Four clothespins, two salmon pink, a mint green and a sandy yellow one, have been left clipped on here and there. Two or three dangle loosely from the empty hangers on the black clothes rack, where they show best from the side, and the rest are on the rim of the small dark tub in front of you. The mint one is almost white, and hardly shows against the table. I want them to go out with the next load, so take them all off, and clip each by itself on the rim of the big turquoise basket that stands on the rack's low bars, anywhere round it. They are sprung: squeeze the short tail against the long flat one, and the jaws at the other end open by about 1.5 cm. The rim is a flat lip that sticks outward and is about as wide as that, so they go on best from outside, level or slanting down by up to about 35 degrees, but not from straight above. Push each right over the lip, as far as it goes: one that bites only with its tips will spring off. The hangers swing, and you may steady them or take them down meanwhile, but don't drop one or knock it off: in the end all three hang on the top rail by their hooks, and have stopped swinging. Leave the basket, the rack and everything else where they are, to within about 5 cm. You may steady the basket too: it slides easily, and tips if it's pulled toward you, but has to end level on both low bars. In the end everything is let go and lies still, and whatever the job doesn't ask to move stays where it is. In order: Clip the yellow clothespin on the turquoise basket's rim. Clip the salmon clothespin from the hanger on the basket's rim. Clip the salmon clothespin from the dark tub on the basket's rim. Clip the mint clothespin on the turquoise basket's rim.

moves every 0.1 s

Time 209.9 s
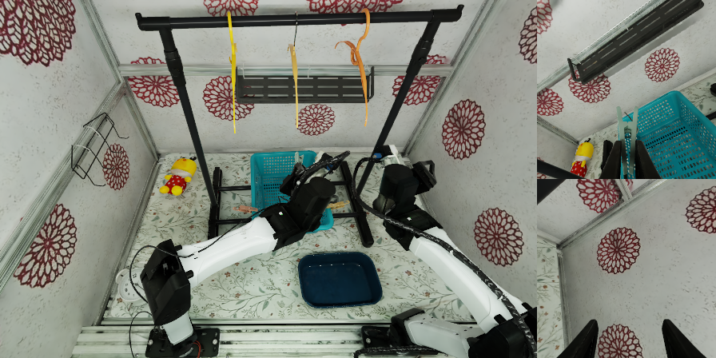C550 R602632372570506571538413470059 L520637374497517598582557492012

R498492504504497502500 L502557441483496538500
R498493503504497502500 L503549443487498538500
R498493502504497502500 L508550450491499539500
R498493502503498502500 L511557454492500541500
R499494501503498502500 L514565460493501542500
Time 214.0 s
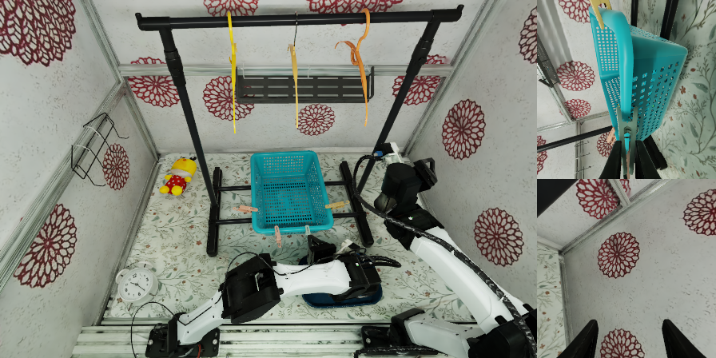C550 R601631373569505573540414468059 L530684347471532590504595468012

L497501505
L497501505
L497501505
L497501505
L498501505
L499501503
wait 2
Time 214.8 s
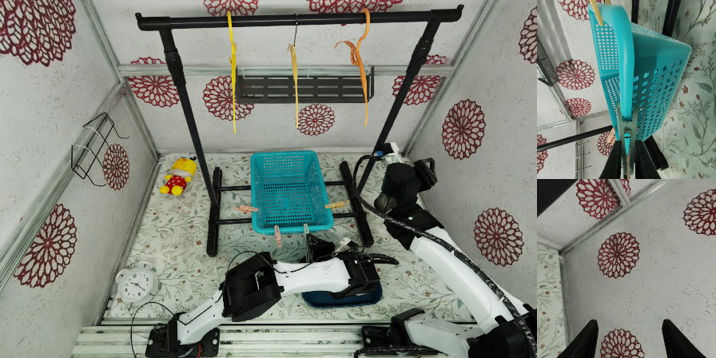C550 R601631373569505573540414468059 L529684348469532590503595468012

hold
L501500500500499499540
L500500500500499499540
L500500500500500499531
L498500499499500500509
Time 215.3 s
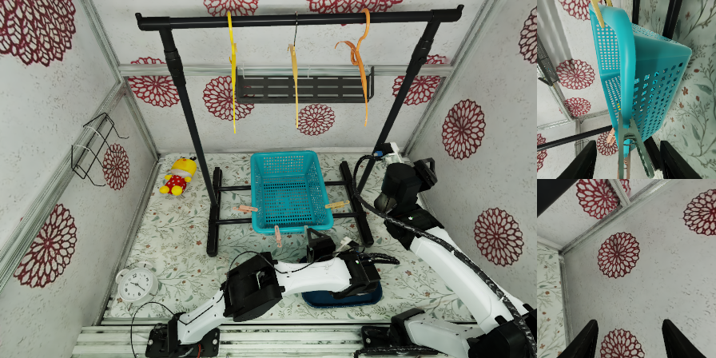C550 R601631373569505573540414468059 L529684348469531590504595468057

L499500500499500500505
hold
hold
hold
L500497488499503501500
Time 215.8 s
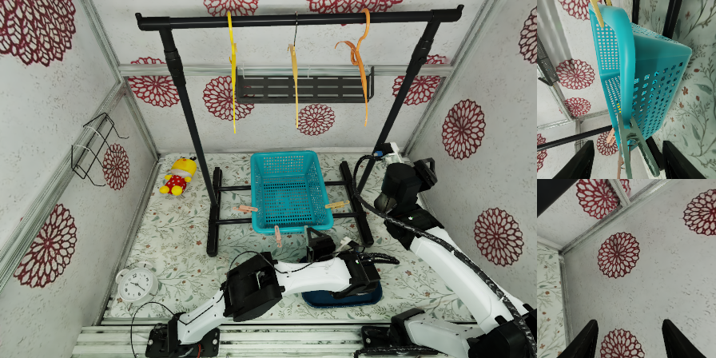C550 R601631373569505573540414468059 L529685348469531590504595468059

L501495477499506501500
L503488465500510500500
L507478458500512497500
L508474465501511495500
L507466472501509491500
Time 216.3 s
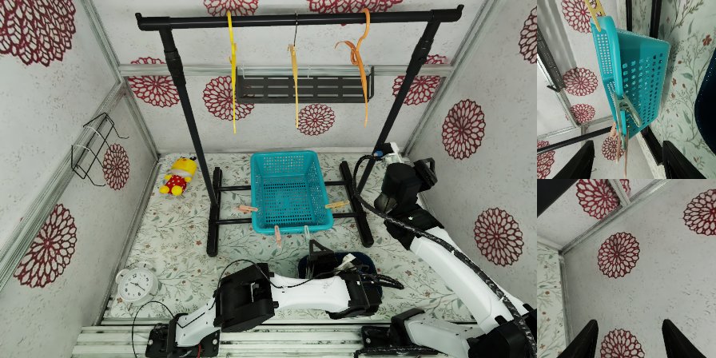C550 R601631373569505573540414468059 L530682336479531592498594467059

L504463476501507489500
L503463481501506489500
L503465483501505489500
L502477487501504493500
L501486492500502496500
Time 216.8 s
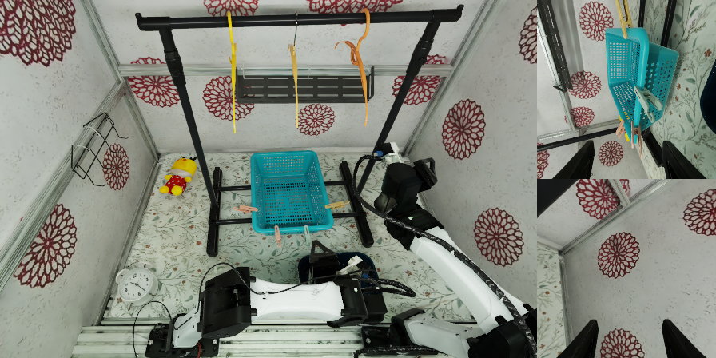C550 R601631373569505573540414468059 L531672332487532594506595468059

L501492495
L501493495
L501493496
L501492496
L501493496
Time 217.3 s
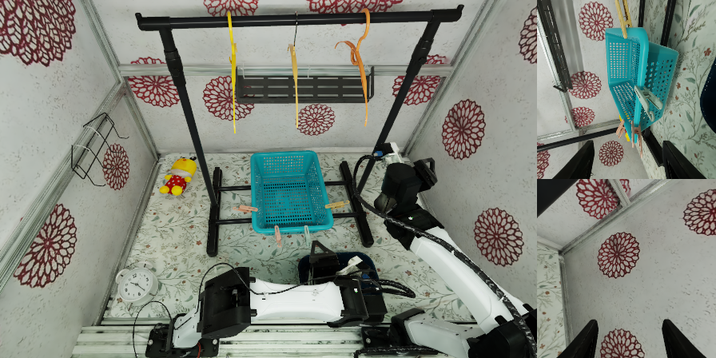C550 R601631373569505573540414468059 L531672331487532594505595468059

L501493496
L501493498
L501495499
L501497500
hold
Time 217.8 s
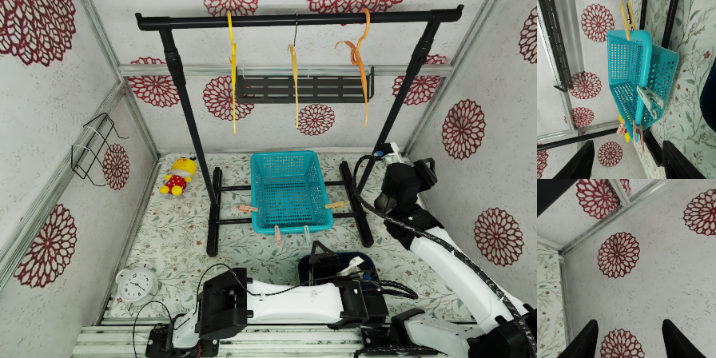C550 R601631373569505573540414468059 L531670330488533594507594468059

hold
hold
hold
hold
hold
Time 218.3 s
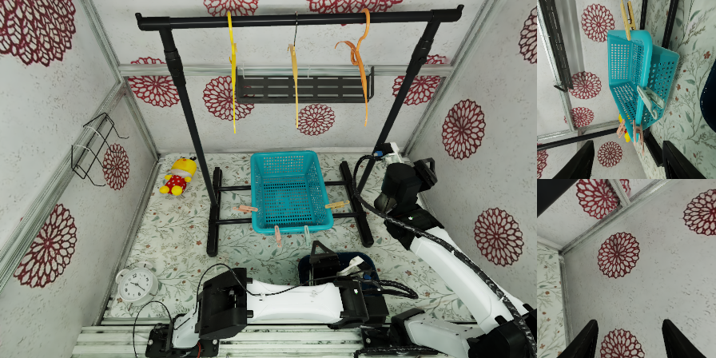C550 R601631373569505573540414468059 L531670330488533594507594468059

hold
hold
hold
hold
hold
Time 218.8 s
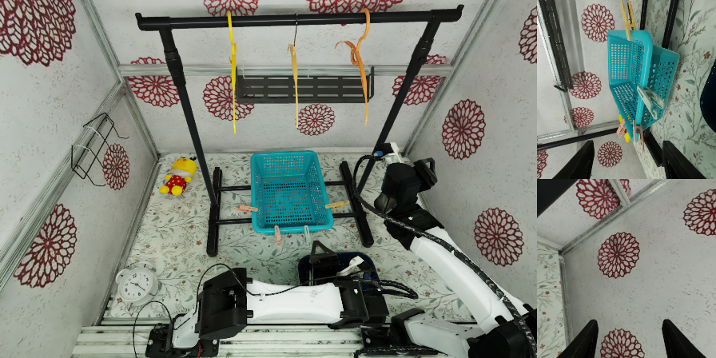C550 R601631373569505573540414468059 L531670330488533594508594468059

hold
hold
hold
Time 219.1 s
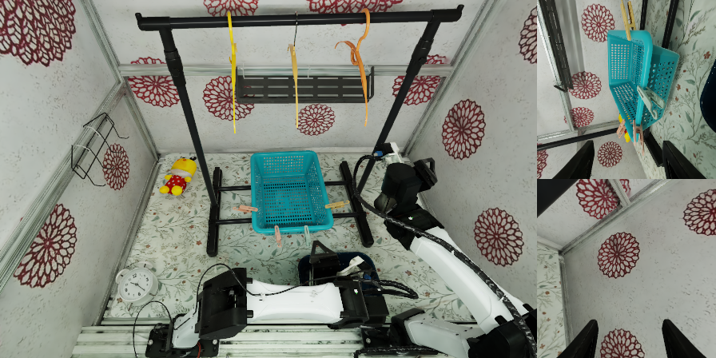C550 R601631373569505573540414468059 L531670330488533594508594468059

hold
hold
hold
hold
hold
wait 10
done
